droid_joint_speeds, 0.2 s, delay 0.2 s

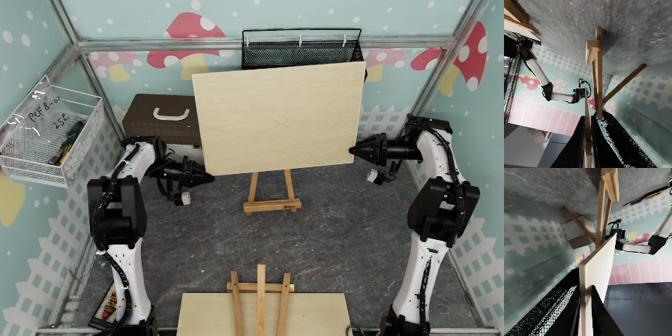R joints -15 134 130 -86 -75 109, 479 -263 240, 25 93 -27, -89 33 32, 15. L joints 3 126 105 -78 72 -101, 415 168 181, 1 -95 -31, 93 13 -34, 8. Camera -122 44 880, 64 0 -77, 0 -100 0

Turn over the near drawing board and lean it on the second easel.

[0.00, -0.06, -0.08, 0.10, 0.02, 0.06, 0.91, 0.00, -0.03, -0.05, 0.07, 0.00, -0.03, 0.97]
